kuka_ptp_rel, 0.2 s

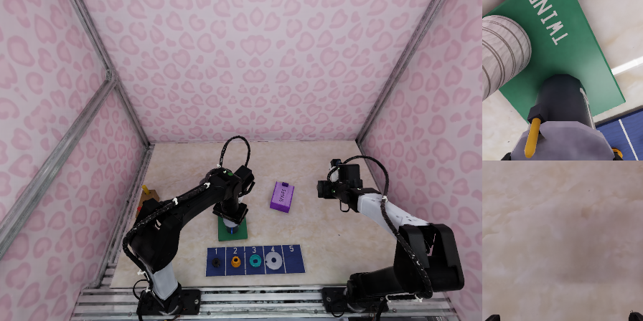R joints 2 84 47 -13 2 2, 382 -295 109, 64 0 -77, 0 -100 0, 80. L joints -39 101 79 -67 0 -12, 252 101 107, -1 0 -100, -44 -90 0, 62. Camera -115 61 884, 64 0 -77, -1 -100 -1

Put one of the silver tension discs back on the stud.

R: GRIP(79.7)
L: PTP_REL {A1 0.00, A2 0.00, A3 0.00, A4 0.00, A5 -0.05, A6 0.00}
L: GRIP(76.4)
